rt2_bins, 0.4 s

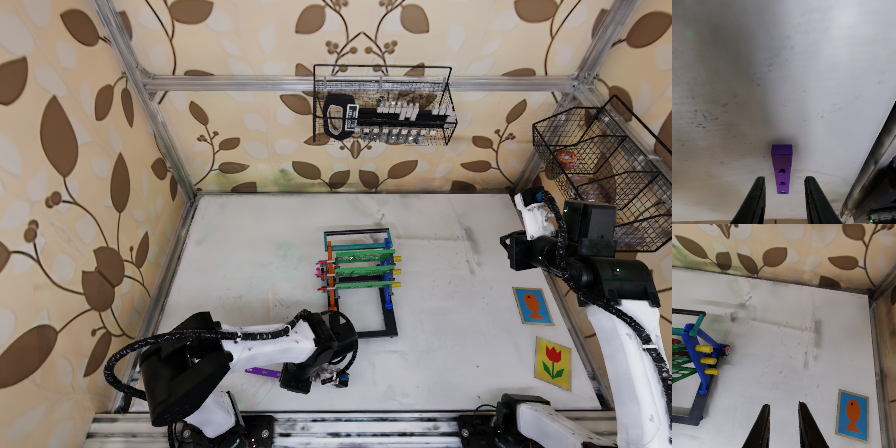R 299 -293 321, 76 14 -64, 18 -98 0, 19. L 116 170 39, 5 31 -95, -98 17 1, 27. Camera -130 63 898, 63 0 -77, 0 -100 0

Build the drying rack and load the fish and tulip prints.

0 128 128 128 128 128 128 203 124 138 121 136 132 130 178
